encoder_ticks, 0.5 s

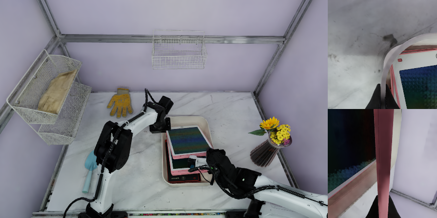R joints 53 56 28 -10 40 -62, 249 -147 148, 86 9 -50, 50 5 87, 5. L joints -31 123 99 -51 -1 -33, 408 61 68, 23 -12 -97, 2 -99 13, 4. Camera -126 65 895, 63 -1 -77, -1 -100 1
2646,2690,2365,1930,2501,1340,5,1692,3445,3173,1467,2031,1673,4

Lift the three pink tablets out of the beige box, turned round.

2682,2665,2429,1866,2504,1359,0,1688,3441,3165,1475,2029,1661,0
